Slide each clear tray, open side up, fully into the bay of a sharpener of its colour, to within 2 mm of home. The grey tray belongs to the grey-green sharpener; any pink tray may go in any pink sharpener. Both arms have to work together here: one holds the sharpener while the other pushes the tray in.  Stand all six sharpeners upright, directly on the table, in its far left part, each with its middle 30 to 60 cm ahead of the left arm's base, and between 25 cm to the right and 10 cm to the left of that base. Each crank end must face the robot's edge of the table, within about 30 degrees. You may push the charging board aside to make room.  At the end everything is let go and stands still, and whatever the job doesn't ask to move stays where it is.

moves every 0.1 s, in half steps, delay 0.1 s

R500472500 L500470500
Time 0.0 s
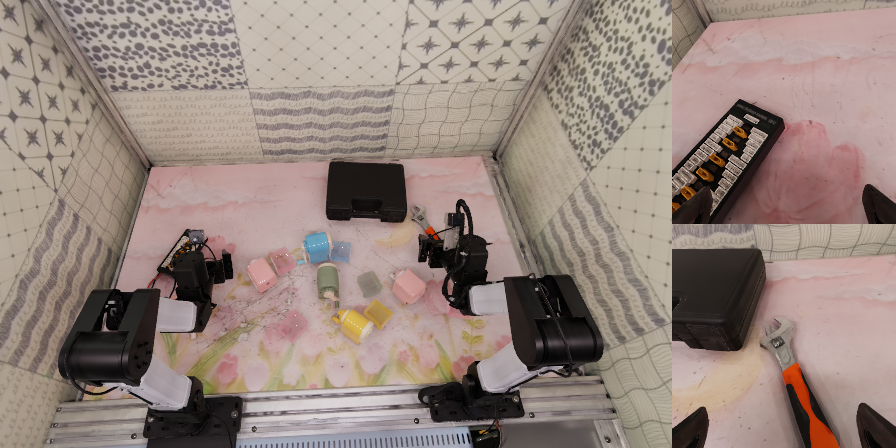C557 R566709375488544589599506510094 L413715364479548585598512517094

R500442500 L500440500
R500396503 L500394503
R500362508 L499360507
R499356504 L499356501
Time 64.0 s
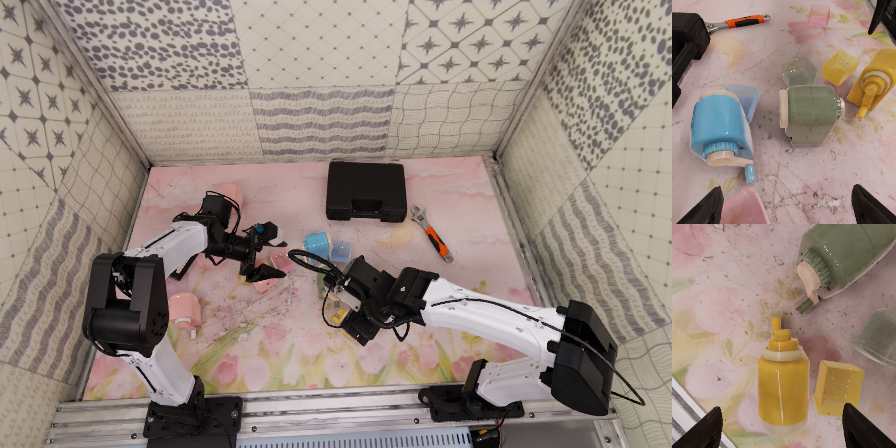C557 R510700316473595518557501582076 L469700352585552500502497400080

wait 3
R497520500
R497540500
R497560500
R499566499500502500500
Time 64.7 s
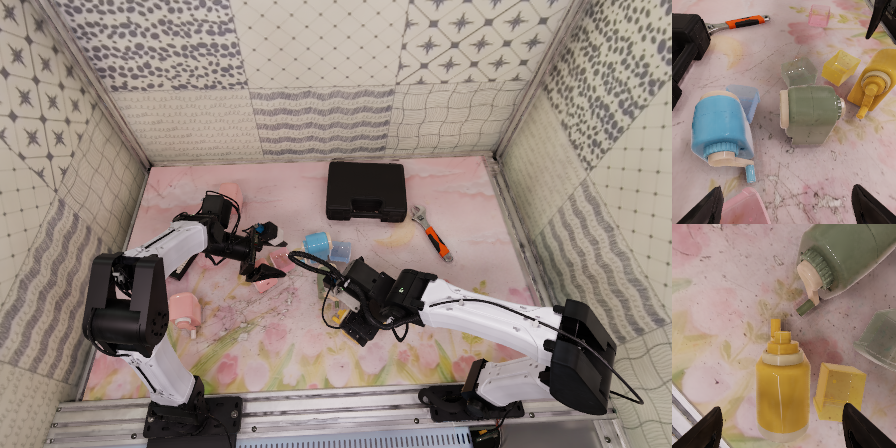C557 R510703316473595518557501582076 L469700352585552500502497400080

R493556502
R490546505503502506500
R489534506503504506500
R490530505502504504500
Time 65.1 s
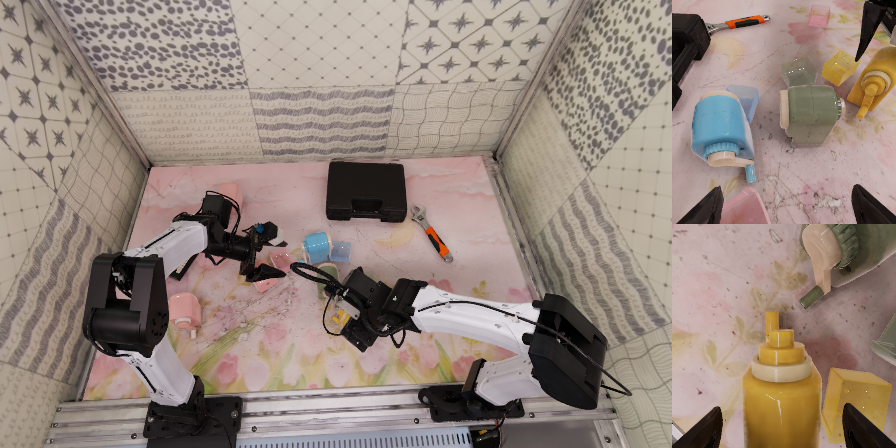C557 R511712316474595517557501582076 L469700352585552500502497400080

R493520504
R496514502
R499510501501502501485
R500508500501500501485
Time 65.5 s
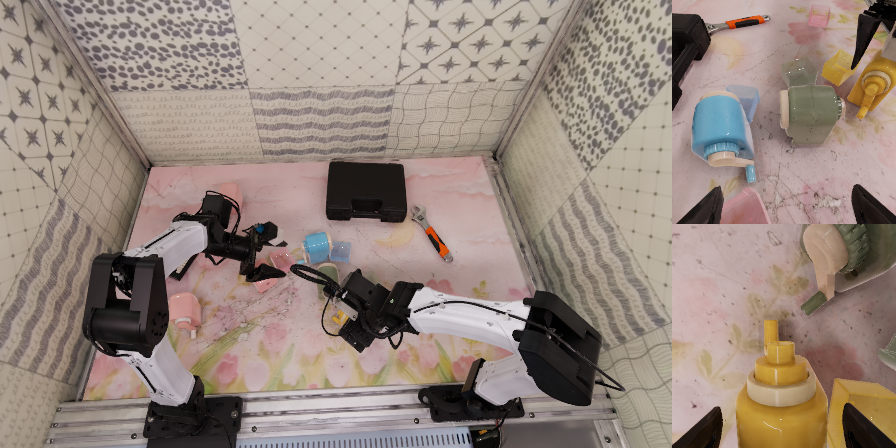C557 R510715317473595518558501581073 L469700352585552500502497400080

R503508497500500500460
R504508496499500499467
R504508496499500499483
R503508497499500499483
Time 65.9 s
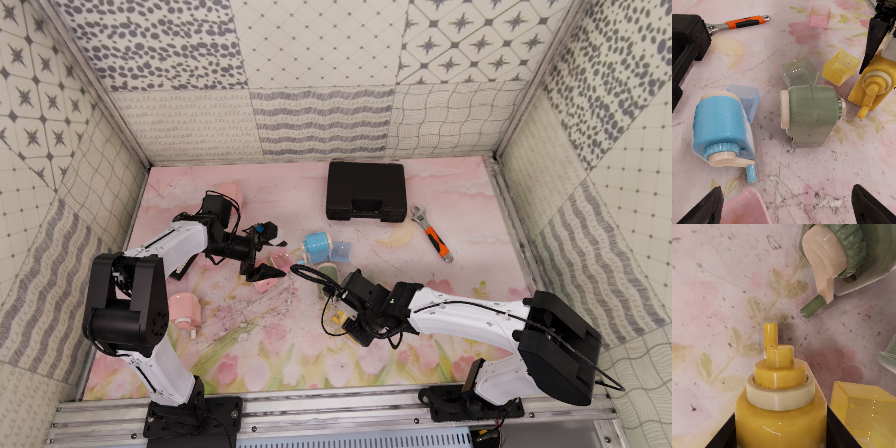C557 R509715317472594519558501581047 L469700352585552501502497400080

R504508496499500499483
R504508496
R504508496
R503498497
R501490499500500500490
R501464499
R499440499500500503490
R471430490500494500490
R440422485500488503490
R442438486502488504490
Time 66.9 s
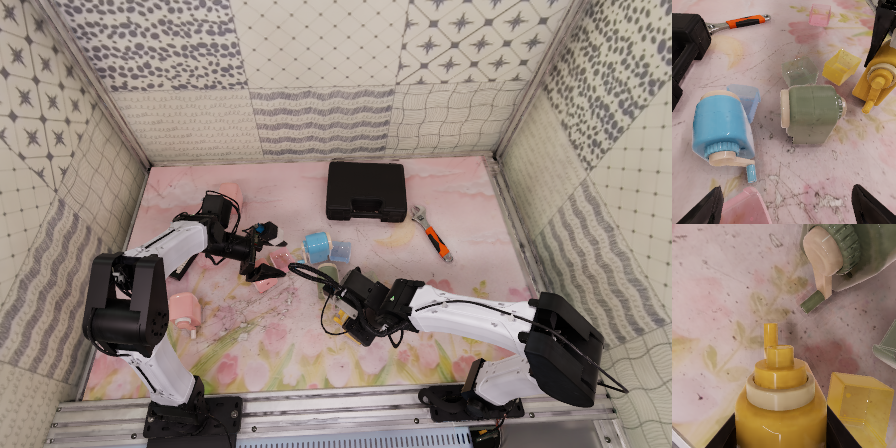C557 R508710316474595518557501582047 L469700352585552501502497400080

R440468485500488503490
R439488481500488500490
R437488485500488503490
R444500489503490506490
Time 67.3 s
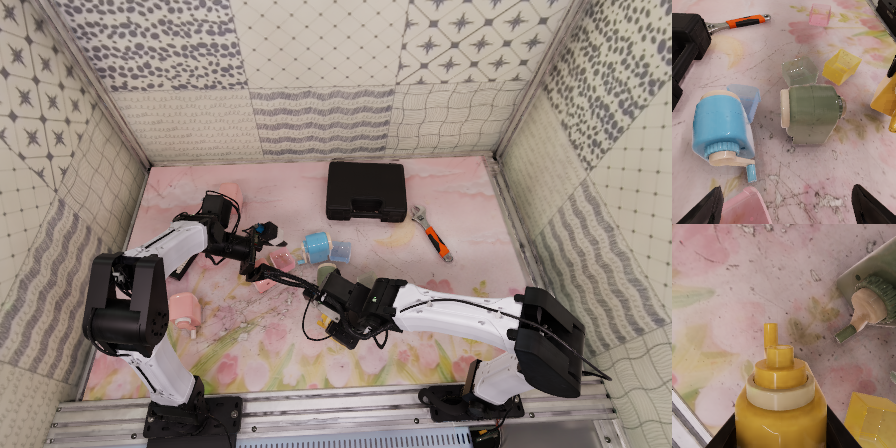C557 R499708312473595515550501587047 L469700352585552501502497400080

R462516494503492506490
R467522497503494506490
R479526499502496504490
R483516503503498506490
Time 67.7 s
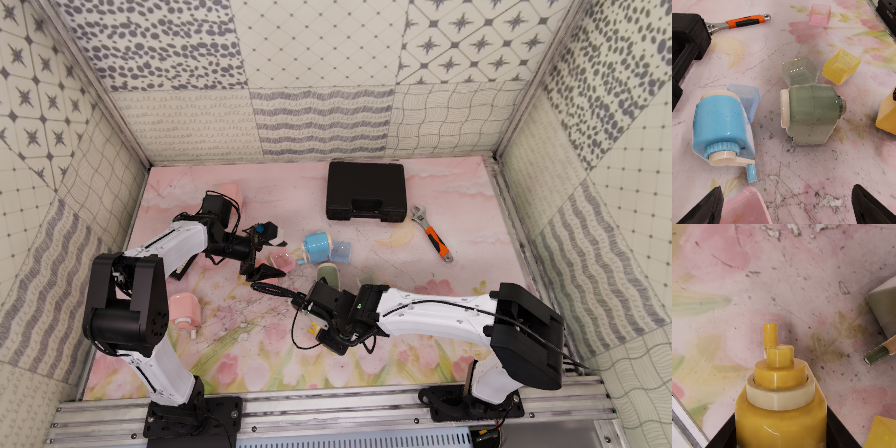C557 R495713311473595514547500588047 L469700352585552501502497400080

R483506503503498508490
R483504503502498507490
R489510503
R493508502
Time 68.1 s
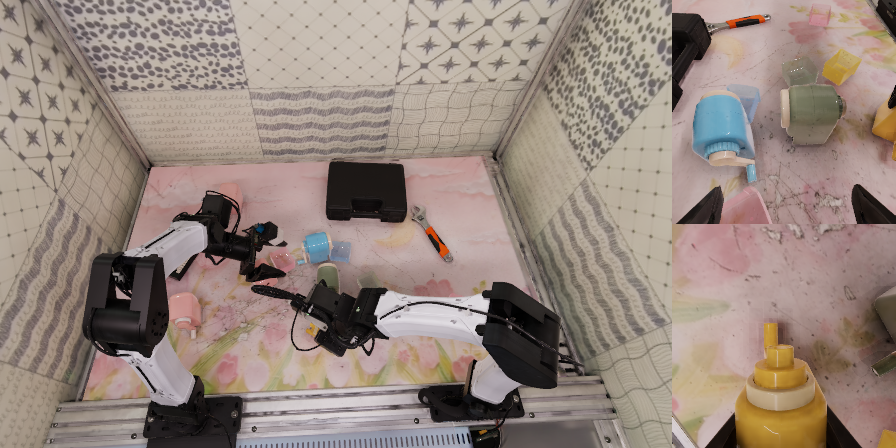C557 R494715311471595514547501588047 L469700352585552501502497400080

R497508500500500500490
R499508499499500499527
R499508499499500499527
R499506499499500499520
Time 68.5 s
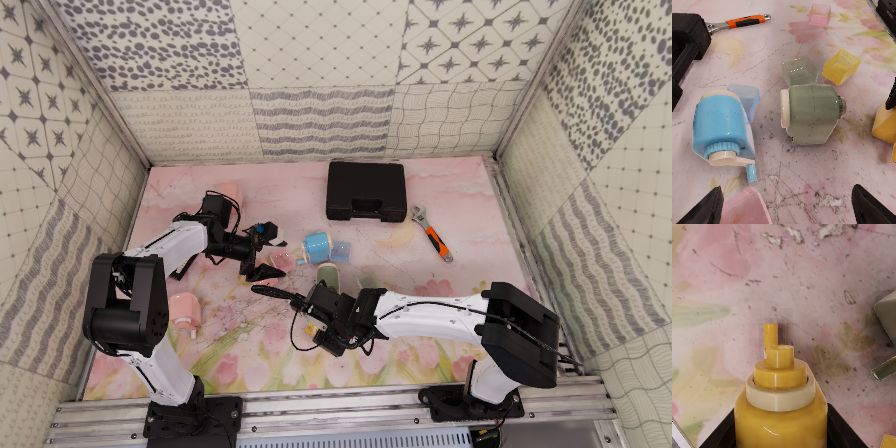C557 R493715311471594515547501588062 L469700352585552501502497400080

R496498499
R494494500
R494496500
R494496500
R494494500
R494486500
R494476500
R493454502502498504500
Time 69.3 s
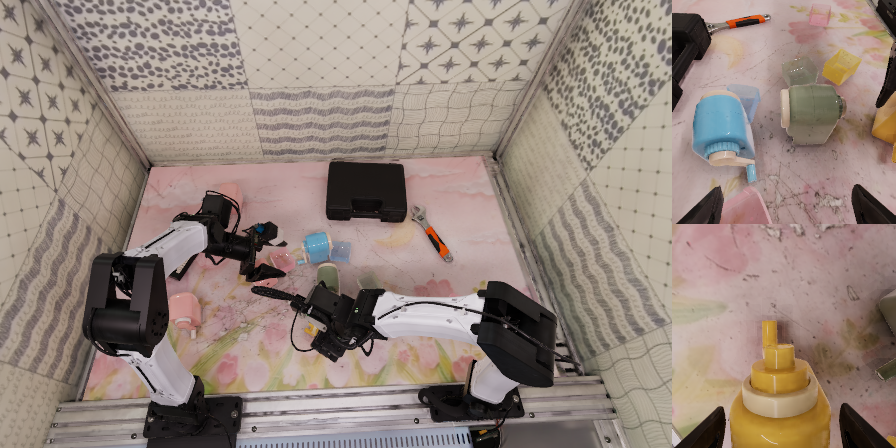C557 R493716311471595515547501588072 L469700352585552501502497400080

R494438500
R502416504
R507398507502498504500
R513412507
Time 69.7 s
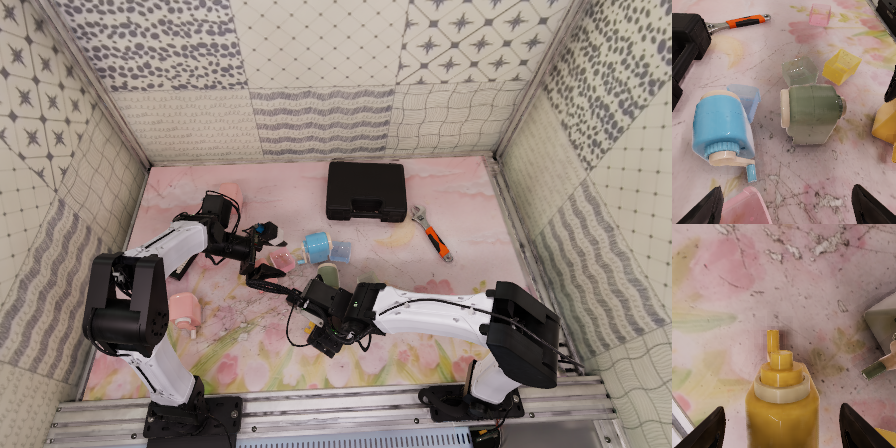C557 R491708312470594515547501588072 L469700352585552501502497400080

R528428526503490508500
R538446547506484511500
R540450557506482514500
R537462560509476517500 L505490515501492501500
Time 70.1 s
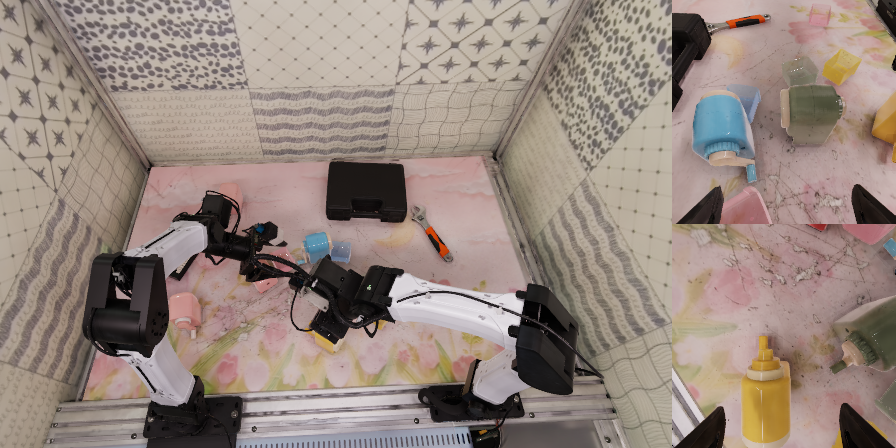C557 R493698318464592517546501589072 L469700352585552501502497400080

R534476560509472520500 L508480532504486501500
R533484561512470522500 L510472545507480501500
R526490566512468525500 L516466553507478501500
R519490567512464528500 L520460557508474500500
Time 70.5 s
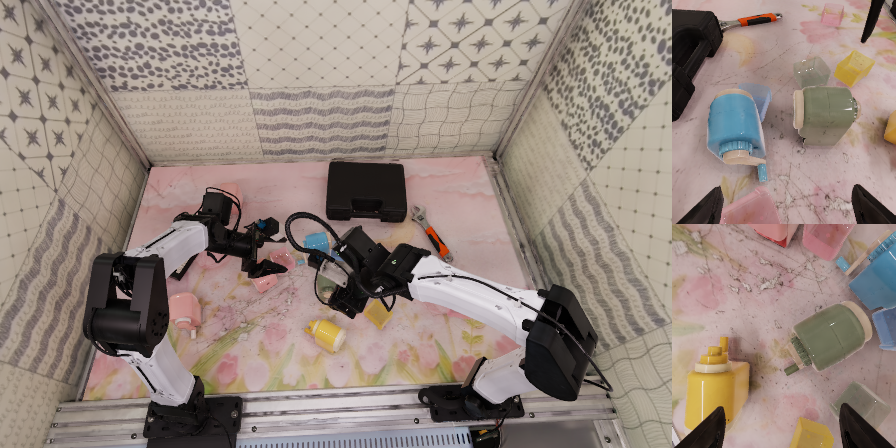C557 R501696330457589517540502592072 L469700356584553505508498400080

R513492568511464529500 L520456560510474498500
R511494568512464531500 L520458560508474497507
R506498561511466529500 L516460556507474498507
R502492551512468528500 L516464550507478498500
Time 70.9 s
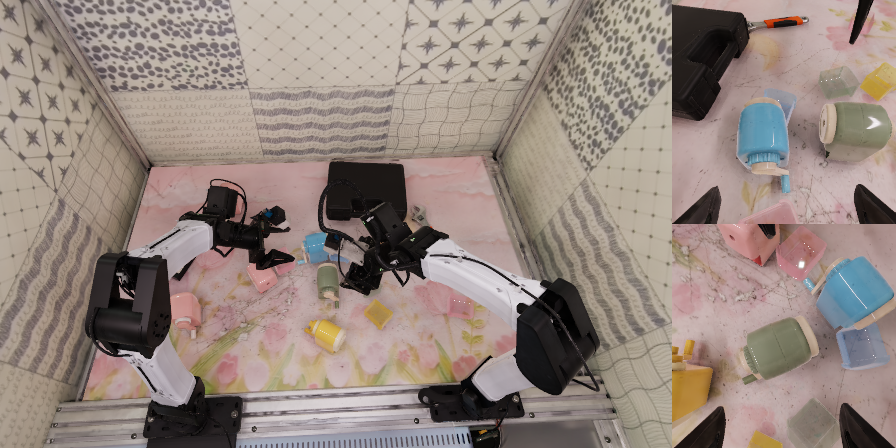C557 R506695343445582516531502595072 L472698363583554514519498402085

R497484541512472525500 L513470542506480497500
R492490529511476521500 L512484528504486498500
R491494522508480518500 L512496517501492499500
R493502516506484514500 L512504508
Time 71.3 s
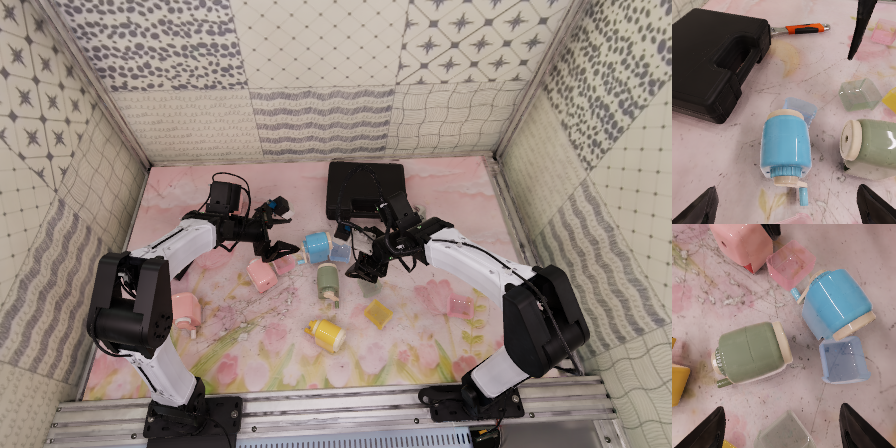C557 R507697349437577513522502598072 L474697368582554521526498403087

R495504511503486511500 L510510504
R496504510503488511500 L509516503499500499500
R497504509502490510500 L507520498
R500504508502492510500 L508522494
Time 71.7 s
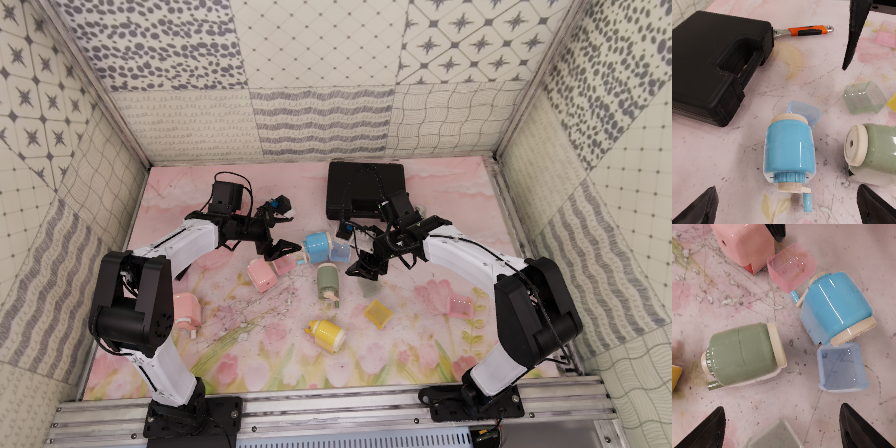C557 R507699351434575510518502598072 L475697369582553522527499404087

R500506508500492508500 L510520493497500500500
R500504506500492508500 L510516493
R499500501500494506500 L507514496
R499494499502494507500 L504512496
